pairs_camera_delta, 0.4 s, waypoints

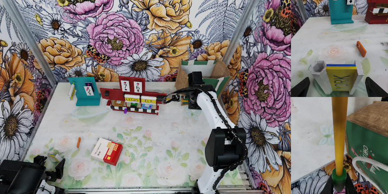R 267 26 906, 26 19 95, 10 -98 17, 18. L -452 311 840, 13 -54 83, 99 12 -8, 91. Camera 885, 1 -65 -76

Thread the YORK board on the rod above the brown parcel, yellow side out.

R: rotation rx=-0.1 ry=-0.1 rz=+0.0 grip=-14 | L: position x=-1 y=-1 z=+0 rotation rx=+0.1 ry=+0.3 rz=+0.3 grip=-48
